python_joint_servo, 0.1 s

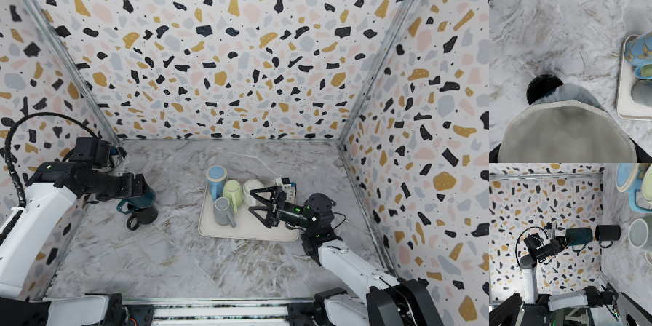R joints 13 69 23 46 -57 93, 263 -96 228, 34 94 -1, -2 0 -100, 94. L joints -2 79 78 -64 6 -8, 311 278 216, 43 -12 -90, 6 -99 16, 84. Camera -59 -55 792, 64 -2 -77, -1 -100 2
right.servo_j([0.228, 1.201, 0.401, 0.811, -0.997, 1.614])
right.gripper.move(0.094)
left.servo_j([-0.037, 1.374, 1.367, -1.125, 0.098, -0.142])
left.gripper.move(0.084)

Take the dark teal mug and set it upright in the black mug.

right.servo_j([0.228, 1.201, 0.401, 0.815, -0.997, 1.615])
right.gripper.move(0.095)
left.servo_j([-0.029, 1.392, 1.393, -1.209, 0.035, -0.071])
left.gripper.move(0.042)
